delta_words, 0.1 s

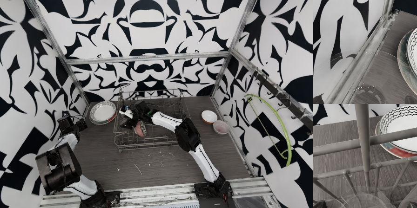R -225 722 522, -88 47 6, 9 5 99, 76. L -545 722 495, -44 55 71, 85 0 53, 79. Camera 862, -1 73 69, 100 1 0

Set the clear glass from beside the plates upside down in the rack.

R right 24 up 21 near 3 tipnear 1 tipright 1 close 1 L right 67 up 42 near 11 tipnear 6 ccw 1 tipright 12 close 15
